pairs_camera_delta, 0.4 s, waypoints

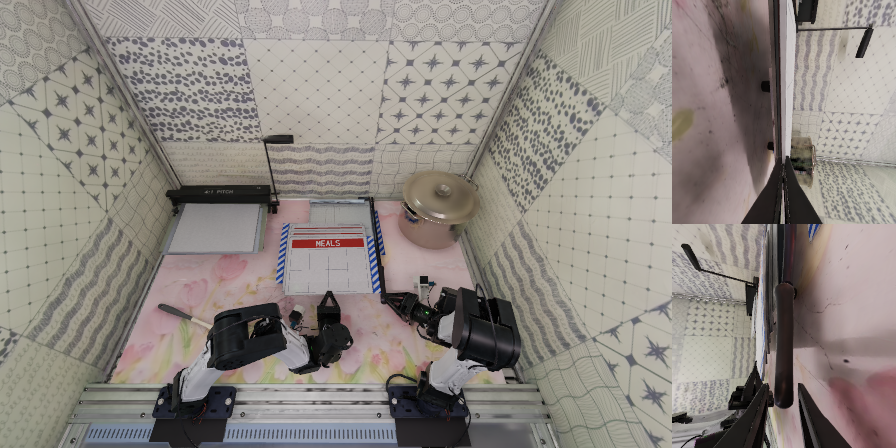R 167 236 896, -79 -26 55, 30 61 73, 32. L -21 222 885, -1 -69 72, 1 -72 -69, 3. Camera 888, 1 -64 -77

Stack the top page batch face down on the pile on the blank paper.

R: position x=-4 y=-1 z=+4 rotation rx=-0.2 ry=-0.1 rz=+0.0 grip=-1 | L: position x=-4 y=-25 z=-28 rotation rx=+1.1 ry=+0.8 rz=-0.6 grip=-2
